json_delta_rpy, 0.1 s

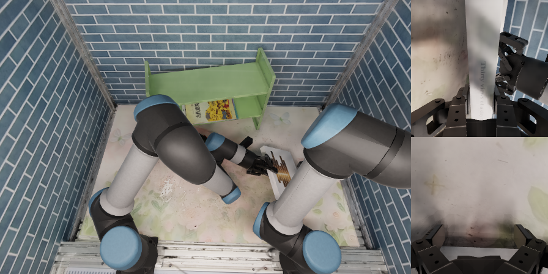R 299 -382 16, 4 -17 -98, -98 -19 0, 85. L 317 -220 96, -22 -86 -47, 10 -49 86, 24. Camera -113 29 1000, 55 3 -83, 2 -100 -2

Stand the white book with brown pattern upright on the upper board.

{"left": {"position": {"x": 0.3, "y": 2.2, "z": 2.0}, "grip": 0.00}}
